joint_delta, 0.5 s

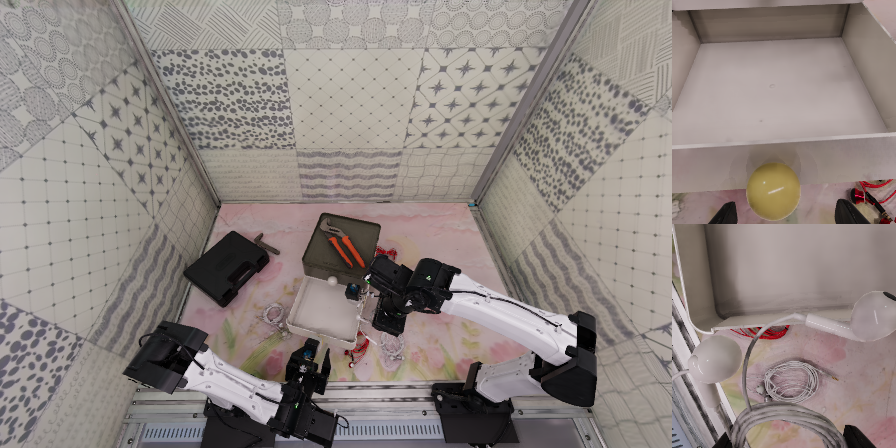R joints 58 82 79 -72 0 -13, 153 -58 197, 11 21 -97, 94 -34 3, 55. L joints -107 73 30 -47 -67 -89, 98 107 111, 87 -28 -41, -31 -95 -2, 53. Camera -101 57 878, 64 0 -77, -1 -100 0

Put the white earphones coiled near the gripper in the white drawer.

R500500500500500500480 L536396613285628443507
